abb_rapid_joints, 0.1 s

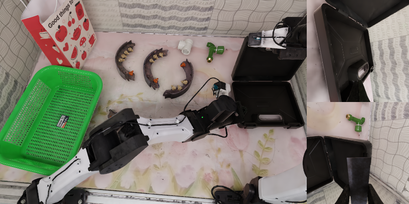R joints -14 94 94 -52 -9 -100, 429 -377 255, 61 1 -79, 80 0 61, 26. L joints -65 147 107 18 -1 -69, 291 -325 70, 39 -84 -37, -16 -46 87, 0. Camera -3 -23 711, 45 2 -89, 1 -100 -2
T_ROB_R: MoveAbsJ [-13.9,94.3,93.5,-51.9,-9.2,-100.5], vmax, fine, tool0;
T_ROB_R: g_MoveTo 26.0;
T_ROB_L: MoveAbsJ [-65.0,147.3,106.8,18.3,-0.8,-68.9], vmax, fine, tool0;
T_ROB_L: g_MoveTo 0.0;

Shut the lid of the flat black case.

T_ROB_R: MoveAbsJ [-10.4,116.0,125.5,-68.2,-5.2,-97.7], vmax, fine, tool0;
T_ROB_R: g_MoveTo 0.0;
T_ROB_L: MoveAbsJ [-65.0,152.4,111.6,17.8,-0.3,-68.9], vmax, fine, tool0;
